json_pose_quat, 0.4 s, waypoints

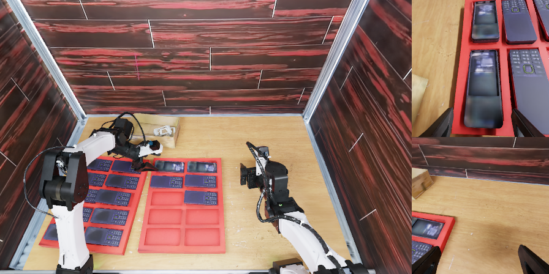R 347 -247 161, 90 16 -40, 17 -99 0, 88. L 425 133 69, 4 -71 -71, -100 0 -6, 65. Camera -109 -79 879, 63 1 -77, 0 -100 -1
{"right": {"position": [0.347, -0.247, 0.161], "rotation": [0.048, -0.835, -0.069, -0.545], "gripper": 0.088}, "left": {"position": [0.425, 0.133, 0.069], "rotation": [0.251, 0.644, -0.662, 0.290], "gripper": 0.065}}

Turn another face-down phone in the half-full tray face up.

{"right": {"position": [0.347, -0.247, 0.156], "rotation": [0.046, -0.841, -0.070, -0.535], "gripper": 0.089}, "left": {"position": [0.425, 0.134, 0.035], "rotation": [0.274, 0.655, -0.653, 0.264], "gripper": 0.064}}
